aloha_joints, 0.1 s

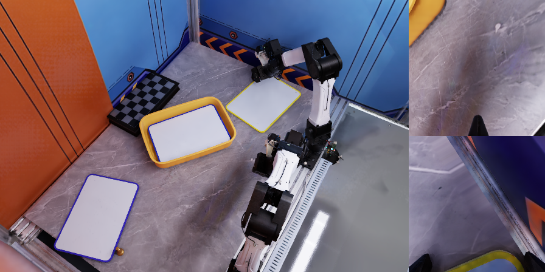R joints -34 108 58 -9 -2 -2, 361 -546 11, 46 -28 -84, -53 -85 -1, 84. L joints -82 103 79 -57 -29 -11, 131 -40 100, 51 -6 -86, -81 -37 -45, 0. Camera -39 547 1175, 31 -47 -83, -84 -54 -1
[-1.433, 1.801, 1.374, -0.995, -0.510, -0.190, 0.00, -0.600, 1.881, 1.017, -0.149, -0.034, -0.033, 0.91]

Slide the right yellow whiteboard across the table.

[-1.391, 1.908, 1.465, -0.925, -0.530, -0.135, 0.00, -0.599, 1.823, 0.923, -0.248, -0.003, 0.003, 0.92]
